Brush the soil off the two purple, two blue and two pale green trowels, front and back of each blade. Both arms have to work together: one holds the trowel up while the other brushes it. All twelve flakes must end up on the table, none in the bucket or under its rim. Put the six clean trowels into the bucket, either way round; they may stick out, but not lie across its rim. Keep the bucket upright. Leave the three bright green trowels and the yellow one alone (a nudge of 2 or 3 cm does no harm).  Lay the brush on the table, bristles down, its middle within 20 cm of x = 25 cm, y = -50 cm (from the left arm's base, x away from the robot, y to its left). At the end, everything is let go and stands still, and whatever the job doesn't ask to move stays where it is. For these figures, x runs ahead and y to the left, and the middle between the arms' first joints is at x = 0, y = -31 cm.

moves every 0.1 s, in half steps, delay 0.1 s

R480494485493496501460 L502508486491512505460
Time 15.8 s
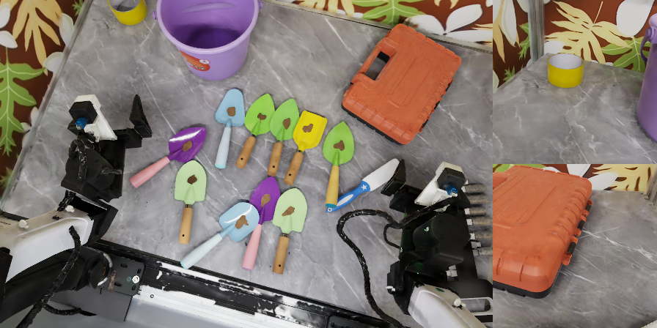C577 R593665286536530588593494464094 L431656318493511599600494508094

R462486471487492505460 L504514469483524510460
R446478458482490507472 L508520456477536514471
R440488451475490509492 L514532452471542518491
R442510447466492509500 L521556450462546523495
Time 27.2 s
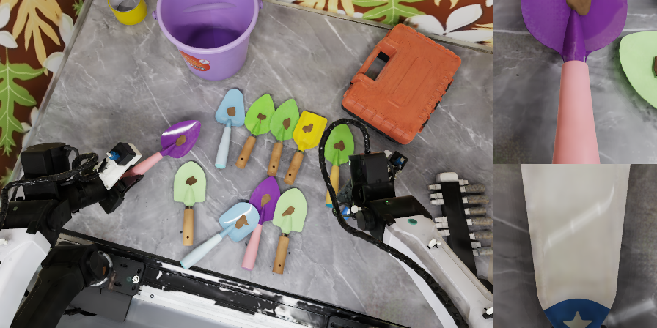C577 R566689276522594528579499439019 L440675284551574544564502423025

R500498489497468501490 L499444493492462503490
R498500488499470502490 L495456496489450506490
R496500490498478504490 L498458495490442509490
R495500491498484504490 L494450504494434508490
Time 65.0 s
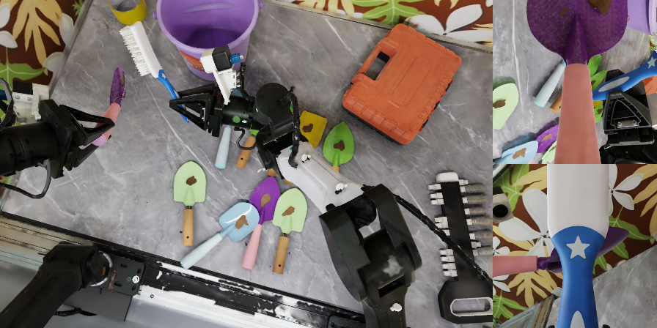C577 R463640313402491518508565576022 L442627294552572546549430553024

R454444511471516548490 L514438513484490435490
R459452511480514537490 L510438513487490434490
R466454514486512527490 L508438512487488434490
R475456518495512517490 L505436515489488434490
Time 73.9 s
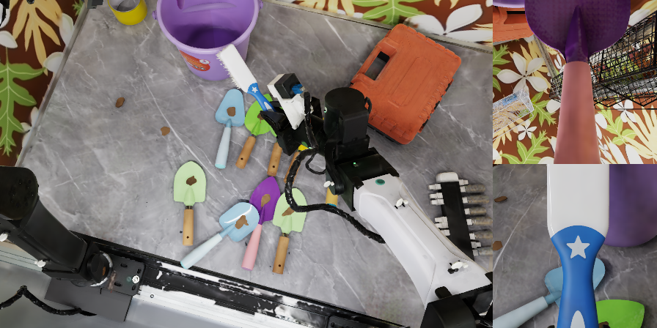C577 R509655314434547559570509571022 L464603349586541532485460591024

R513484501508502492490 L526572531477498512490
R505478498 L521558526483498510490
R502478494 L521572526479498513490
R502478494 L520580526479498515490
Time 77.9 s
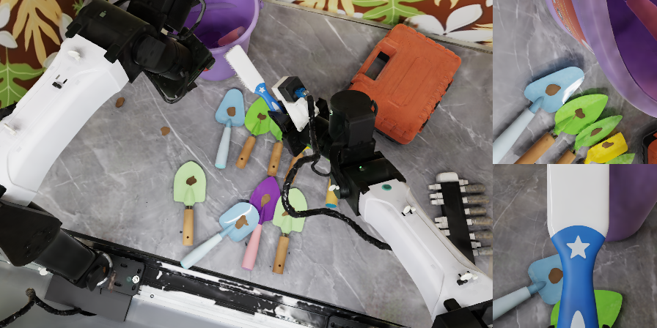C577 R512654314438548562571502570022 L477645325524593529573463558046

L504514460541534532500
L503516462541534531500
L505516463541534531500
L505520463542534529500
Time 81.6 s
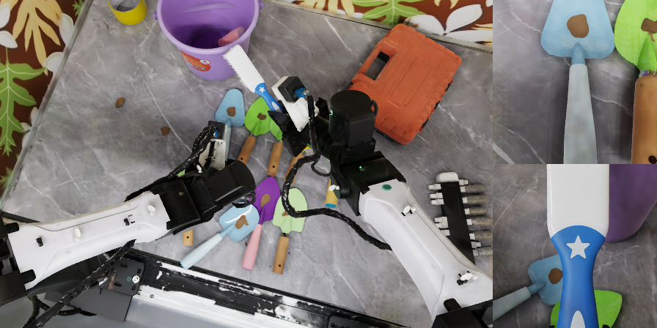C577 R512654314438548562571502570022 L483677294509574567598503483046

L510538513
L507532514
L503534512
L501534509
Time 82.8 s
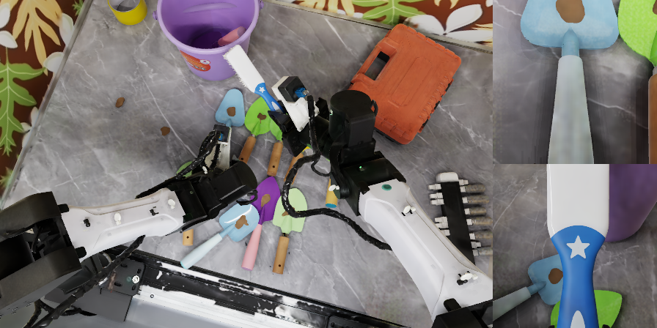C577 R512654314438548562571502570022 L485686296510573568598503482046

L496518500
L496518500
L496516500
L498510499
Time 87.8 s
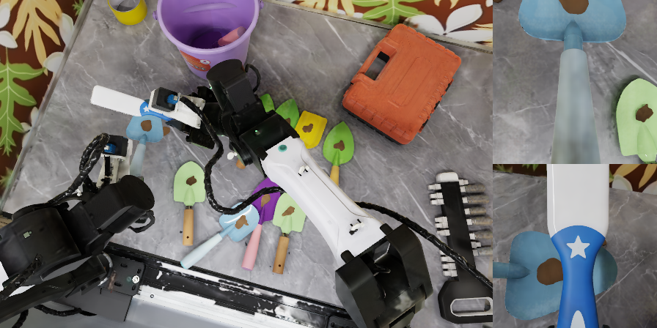C577 R460652308415548522520490597022 L445655277502582558599505490024

R497514492
R499512493
R499512493
R499512493
R499512493
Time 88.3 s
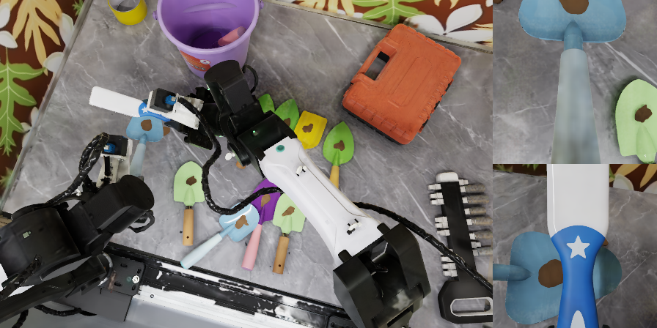C577 R459652308416549522520490597022 L445654277502582558599505490024

R499512493
R500510496
R502508496
R503504499
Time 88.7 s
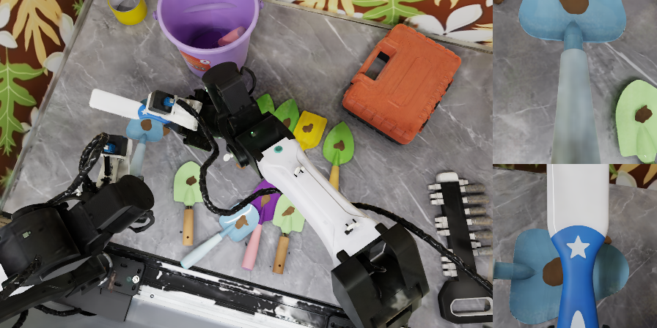C577 R459653307416550522520491598022 L445654277502581558599505490024

hold
hold
hold
L503472508498500499490
L507444514
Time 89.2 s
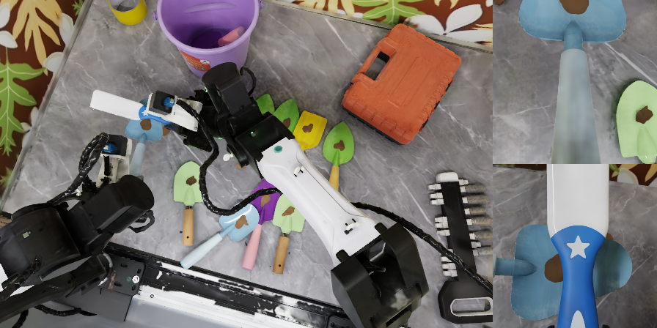C577 R459654307416550521520492598022 L445654277502581558599505490024

L507442509
L502464496495502502490
R512508497 L501480492495504502490
R523512497 L503478493
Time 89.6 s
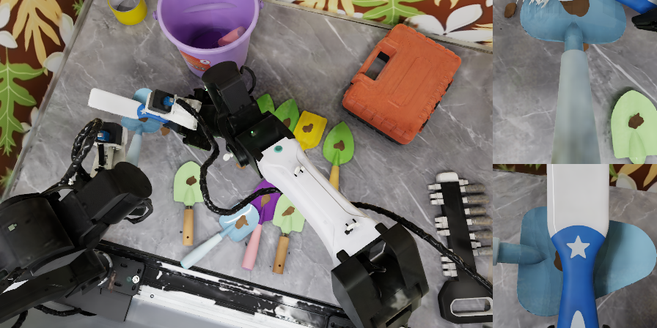C577 R458652307415549521520491598022 L446647279500582558600505492023

R538518497 L506482496
R551522493 L507484499
R564520492498504495490 L508484501504504495490
R570512495 L510482502505504493490
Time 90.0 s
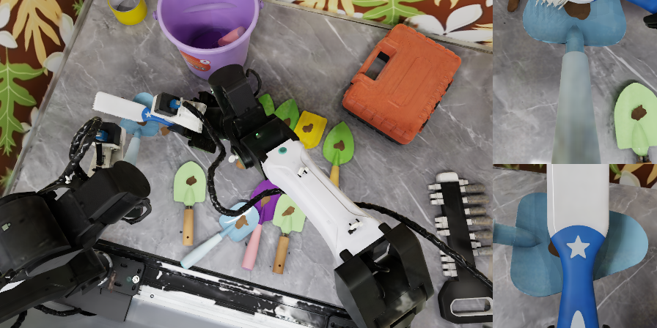C577 R461654306415548520519493598022 L446646278500584555599506491023

R572508494 L504484506506500496490
R575508497500502494490 L496484509507496499490
R574482499492502503490 L494478515503490488490
R562450496486500513490 L497470518498484475490
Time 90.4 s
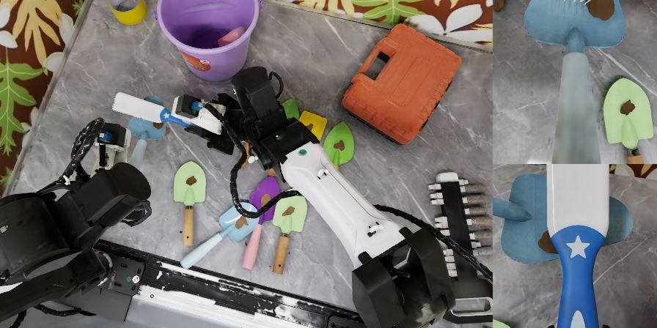C577 R470655306415548521521493598022 L447645277503584554599504488023

R544442488486498513490 L500470515496486472490
R526436485480498522490 L511472509491490464490
R510426487479498530490 L519480501483492458490
R495424491477500538490 L520480504479492452490
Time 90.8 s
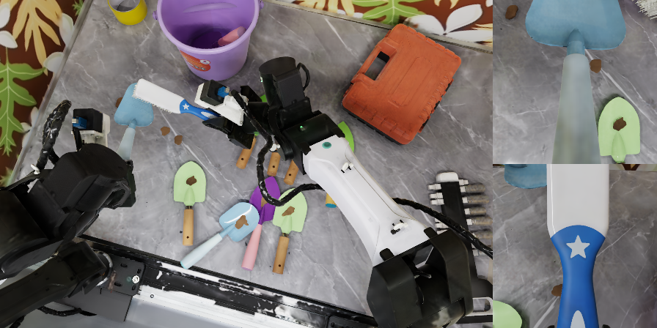C577 R478652308414546520524503597022 L445639281506583556600492501023

R487422499479500543490 L526474505477494447490
R480426502481500544490 L532472502478496445490
R481436505479500545490 L535472504478498443490
R479446509477502544490 L537472505478500443490
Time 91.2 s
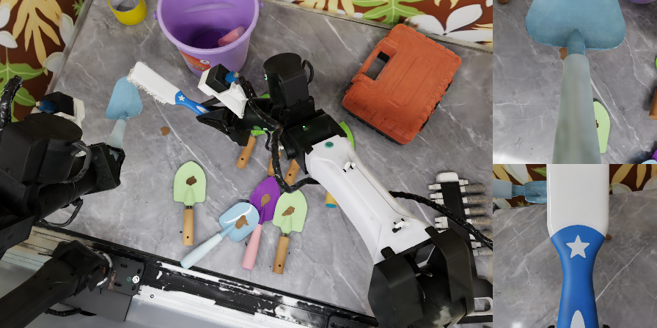C577 R475645309407533517525520595022 L443635284518584551595471515023

R478458510476502542490 L535472504477498440490
R477470512474502541490 L536466507480498439490
R476472511474502541490 L534466506480498439490
R476470511476502542490 L533464505481498438490
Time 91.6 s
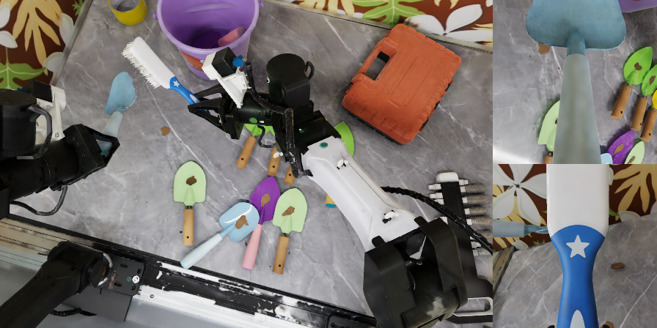C577 R472640311403518518523538590022 L442631288532582547583452528023

R475466509478502543490 L533462505481498438490
R470462505478502543490 L531462504481498438490
R467462501478502541490 L531460504481498438490
R468460504478504541490 L526458505482498436490
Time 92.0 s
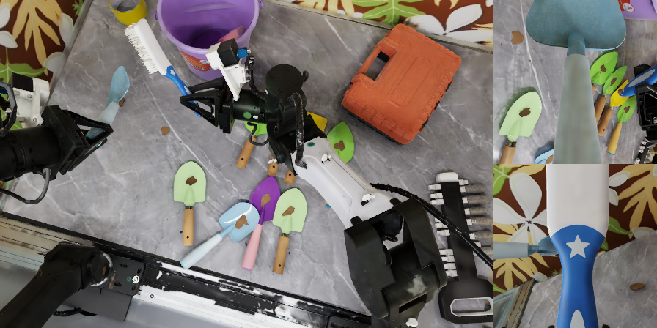C577 R469639314402502519517555582022 L442626291546576546566436540023

R470456509480506542490 L524456504481498433490
R471452512481508544490 L524456504482496434490
R470444514483510545490 L524454504482496434490
R469444511484512543490 L522452505483496432490
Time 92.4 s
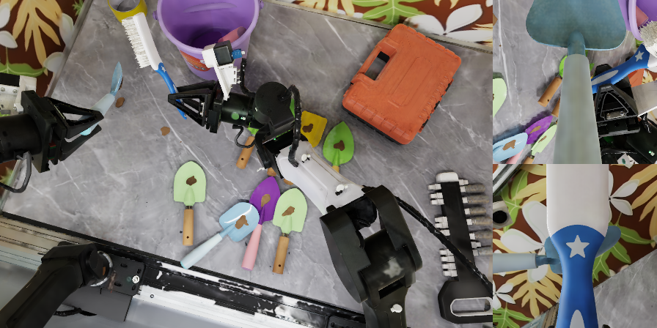C577 R463638315403490521508570571022 L440623295559567545544427551023

R466446508485512541490 L518452510485496433490
R470450509493510532490 L515452511485494433490
R475456513499508523490 L514450513488494432490
R482462516505508515490 L512450514488494432490
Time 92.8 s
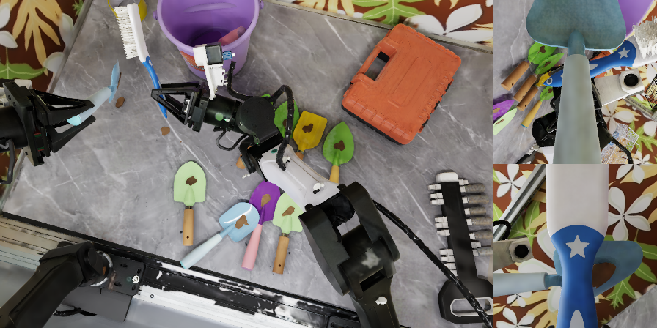C577 R456635316406478526499578563022 L439619298568556547520424561023

R487468516506508511490 L507454514488494432490
R473486502508506508490 L513468505491500444490
R456502490505504504490 L518476499496506459490
R457526473503504503490 L521480491500510470490
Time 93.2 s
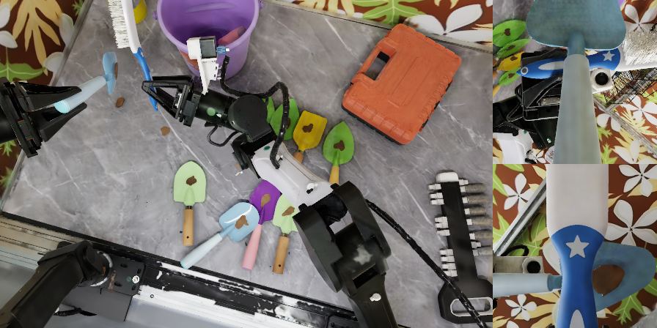C577 R453632317407474527497577564022 L437615301574543551497425567023

R465538466504504502490 L520480489501512477490
R485552459506506502490 L520484489502512479490
R496566448508506501490 L521486487504514480490
R495560450508502501490 L521486487503514482490
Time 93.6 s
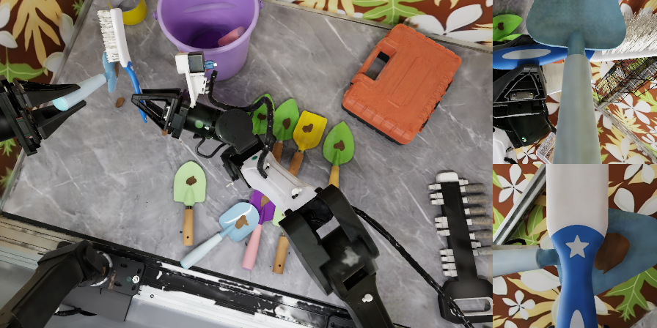C577 R449637313408474529497578562022 L437614301575541552494426567023

R499510478510500502490 L518482488505512483490
R502466505510498502490 L517476490508512486490
R508438523511498500490 L517478492505512487490
R503424529511498500490 L515484489503510488490
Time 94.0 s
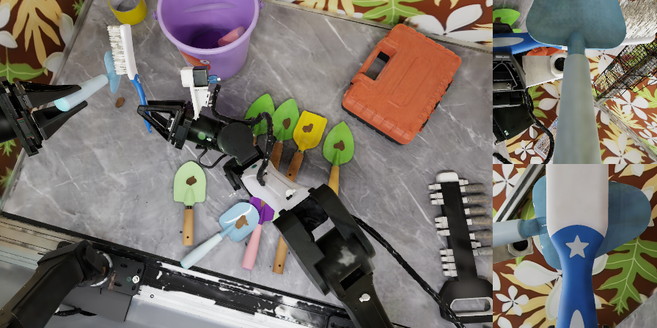C577 R450641312409474531499578562022 L437614301577538551492426567023

R497416527509496499490 L514488488500508489490
R483444499508496501490 L508494491499504493490
R472476475506494500490 L505500493
R472510449506494500490 L501504498
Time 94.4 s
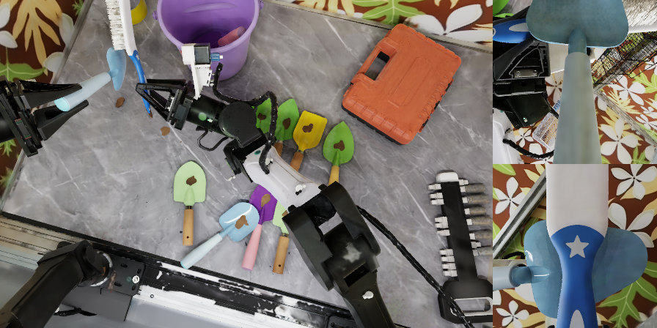C577 R451634318409473532499577563022 L439612300581533549491425566023

R472530434507494499490 L500504500
R479550422507494499490 L496504505
R483556412510492498490 L493496510509498508490
R507530427509484493490 L489492521517498511490
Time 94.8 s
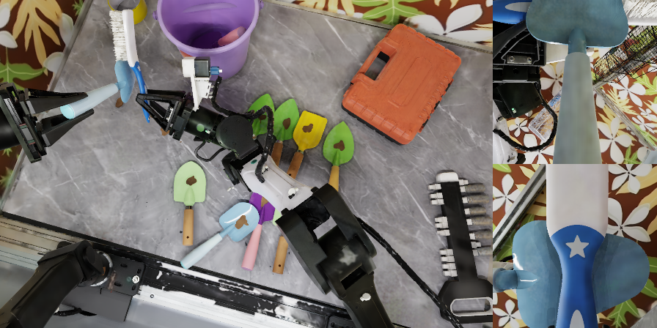C577 R450639314411472536500579562022 L441614298583534544488433573023

R529506441512476488490 L487488531523498512490
R533488449513472486490 L484486539529498514490
R535460454514468487490 L482488542529498514490
R537432470515476491490 L484498532514498508490
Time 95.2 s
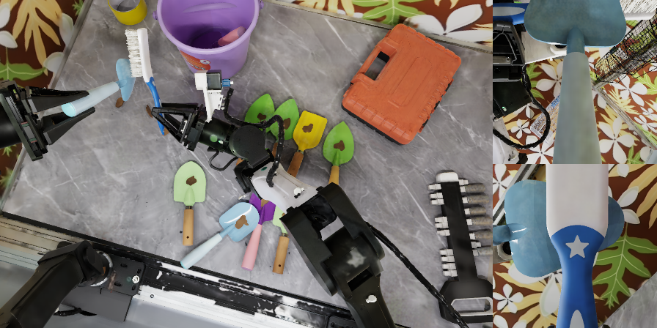C577 R455646310408478532501580560022 L441613299582533546490429569023

R545412486516482494490 L487504525504496506490
R543412490517486496490 L490506519
R537426494514490497490 L491504516
R526444494510492496490 L489506515497496503490
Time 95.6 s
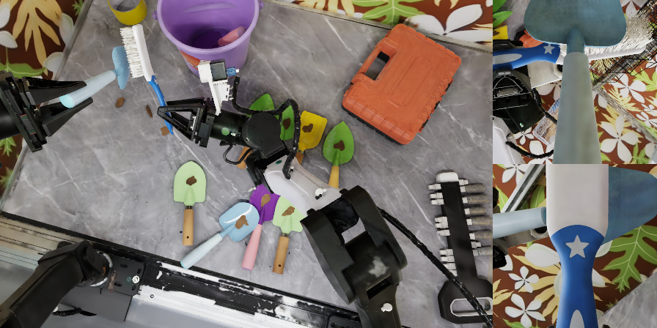C577 R460638309404480522498578562022 L440613302582532547492425565023

R522452494508494497490 L490508513495496502490
R519448495510496498490 L490508513495496502490
R519440495513496501490 L491506511497494503490
R519436497514498502490 L491506511496494505490
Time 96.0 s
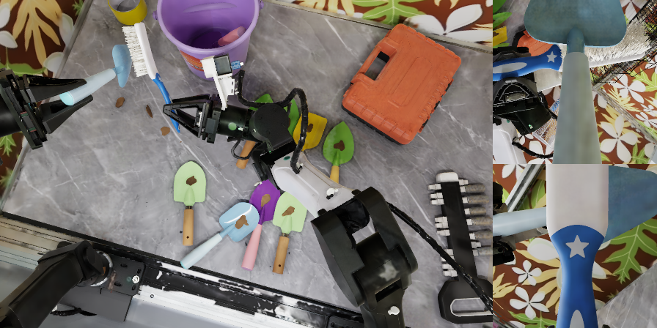C577 R462637309403484518498580560022 L439613303582531547491425565023

R522434500514498502490 L491506511496494505490
R520432500514498502490 L492508509494494504490
R516432498516500503490 L492508509494494504490
R512436497517500505490 L492510509492494503490
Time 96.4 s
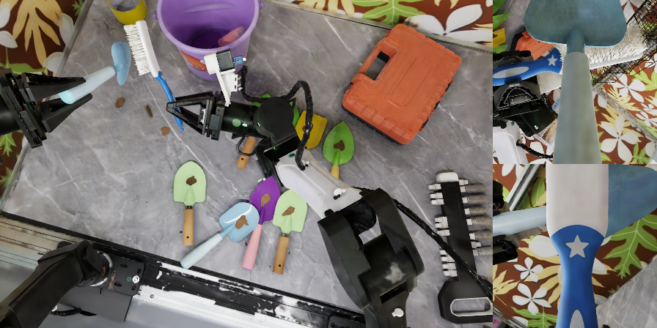C577 R464636309402486517499581559022 L439613304582531547492424564023

R510440496517500505490 L492510509492494503490
R510444498517502505490 L492508508492494503490
R510446498517502505490 L493506506494496504490
R510446498517502505490 L495506502
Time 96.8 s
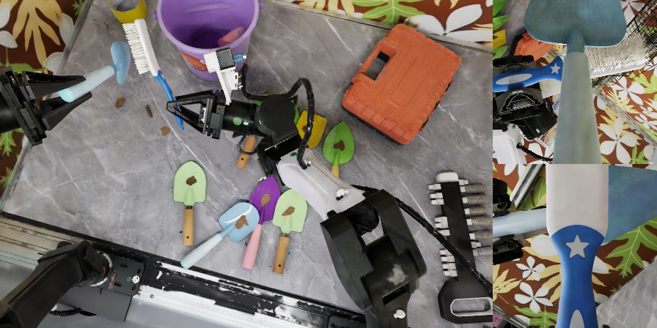C577 R464635309402486516498581559022 L439613305582532548491425565023

R510448498517502505490 L497506501
R507460499513502505490 L499506497
R503480499507502503490 L499504497
hold
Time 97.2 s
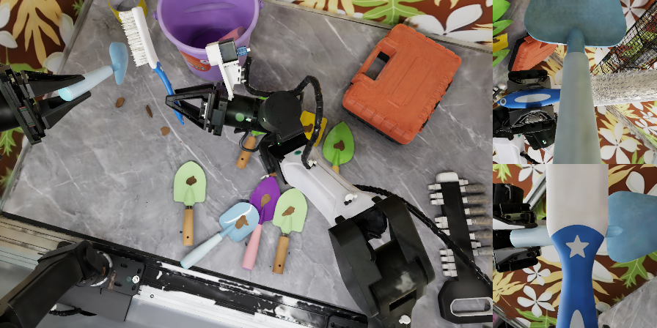C577 R465628309403483516497576564022 L438614305581534548491426567023

R498506499
R498506499
R500506500
R499508502
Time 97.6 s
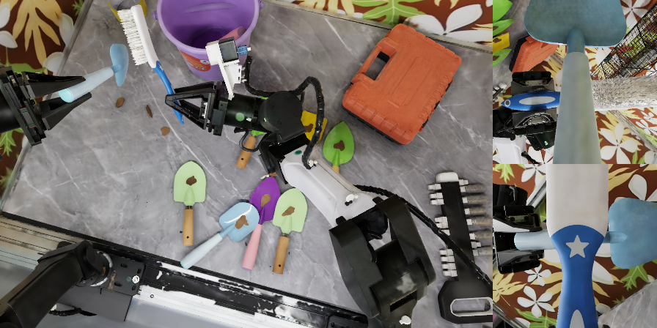C577 R465627309403483515497576565022 L438614305581534548492426567023

R499508502
R499508502
R499510502
R499510502
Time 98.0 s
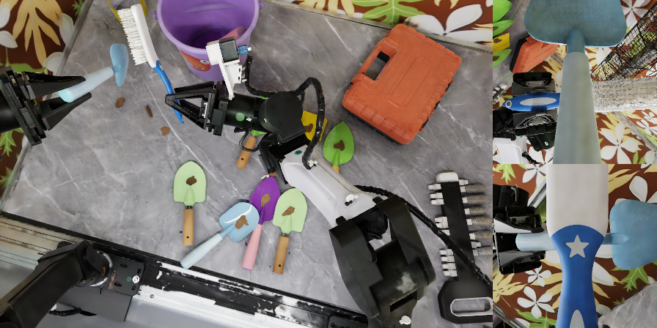C577 R465627309403482516497575566022 L438614305581534548492426567023

R499510502
R500510500
R500510500
R500510500
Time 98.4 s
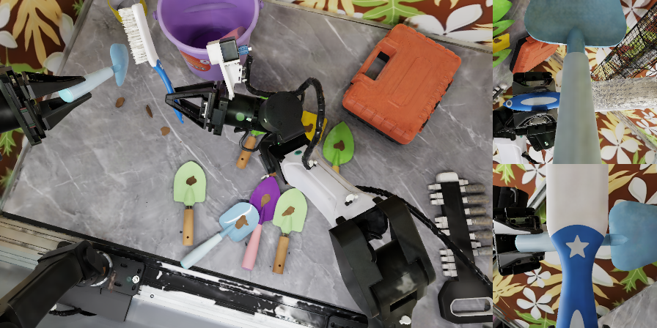C577 R466627309403482516497575566022 L438614305581534548492426567023

R500506500
R500506500
R500504500
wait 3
R518518499505504487490 L511488526498492506490
R536532496513510475490 L521476552493484510490
R537528494513508475490 L520474556495482513490
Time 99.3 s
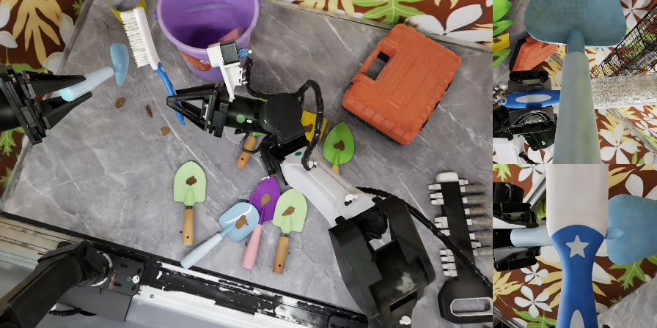C577 R466630309403485517500576565022 L440614306581535548492427568023

R547512492521510472490 L518468566493480510490
R548504490526510470490 L517468572490478504490
R539508484521508470490 L517472568490482502490
R542516487522508468490 L526470567489486500490
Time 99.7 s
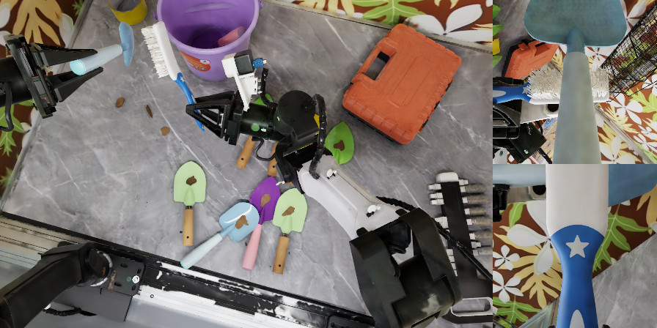C577 R474636308403498523515570570022 L445608314577540549492429570023

R546528489521510465490 L529466569488488497490
R543530490518508468490 L526468561491490496490
R547530492518510467490 L533472562490490493490
R550528489522510464490 L536476563488492493490
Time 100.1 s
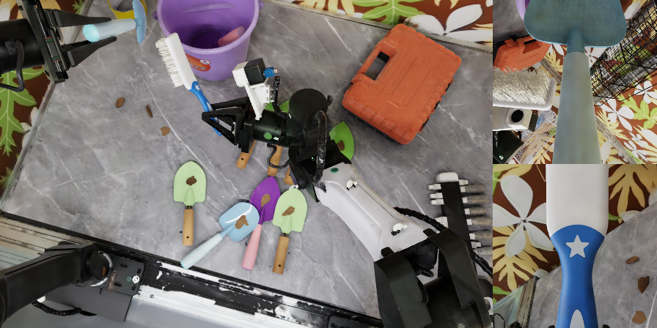C577 R480640307405510528529561574022 L451604323578542548490434574023

R545524486518508468490 L536478559490494493490
R547522487520510467490 L537486566488494493490
R550526489521510465490 L540494569483494493490
R544524488518508468490 L537496561485496494490
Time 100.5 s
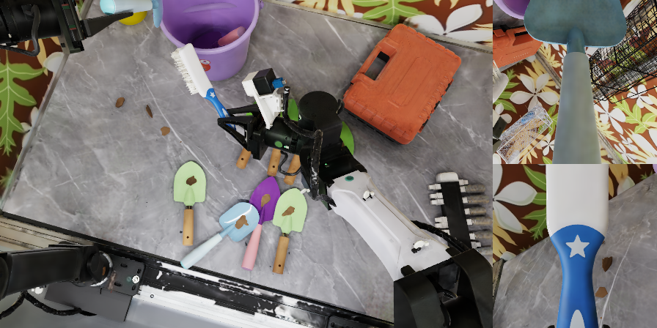C577 R487646306409523536542548577022 L458601332580541544488440579023

R548524490518510467490 L539514562480496496490
R550526489519510465490 L538530559477494499490
R545522486518508468490 L532530553478494500490
R549522488518508468490 L529548549476494505490
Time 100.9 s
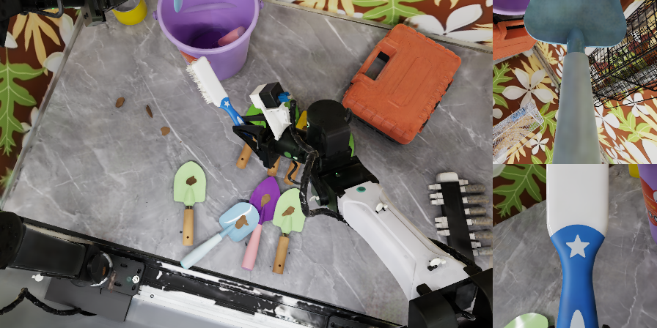C577 R495652305417534544554534577022 L465602342582542539487447584023

R552524490521510465490 L525558550473492508490
R546520489517508470490 L521552543477492508490
R550520491518510468490 L518568540476492511490
R551520493520510467490 L515578537474492515490
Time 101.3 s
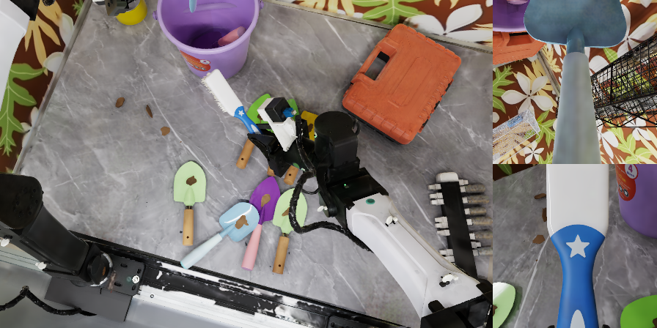C577 R502657303425543551562518576022 L469609349581548535488456589023

R547518492517508470490 L512568533479492515490
R530506495513504479490 L510578533478492517490
R515492500509502489490 L507586529475490518490
R505488498506500496490 L504574526480492517490
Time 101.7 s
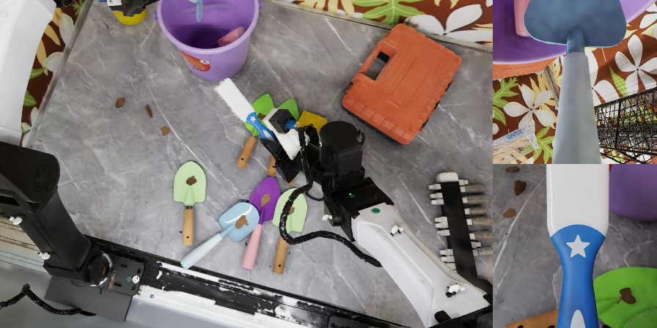C577 R508662303434549557568504574022 L472619354578555530489464593023

R502486494 L502584525479492519490
R499486493 L501590524477490523490
R498482495 L500580522480492522490
R498484495 L499584519480492522490
